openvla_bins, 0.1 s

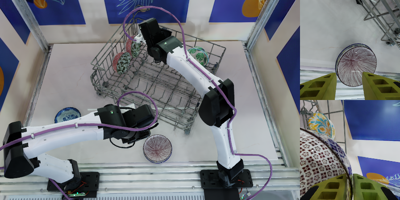R 60 -270 925, 22 -50 84, 25 -80 -54, 5. L -36 124 817, 23 22 95, 92 -38 -13, 29. Camera 938, -1 -52 -86

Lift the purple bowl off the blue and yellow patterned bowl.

130 128 131 130 130 128 0 130 132 130 123 128 128 80
